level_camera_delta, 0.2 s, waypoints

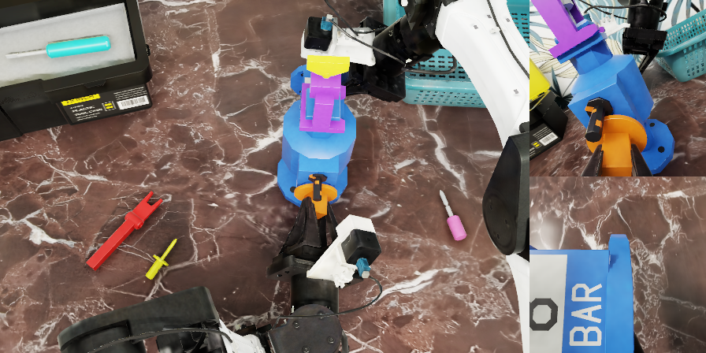R 96 764 474, -54 84 2, 6 1 100, 9. L 53 751 288, 5 0 100, 89 46 -4, 22. Camera 857, -1 91 41, 100 1 0

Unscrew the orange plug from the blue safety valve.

R500500500500500500491 L500501499496501438478
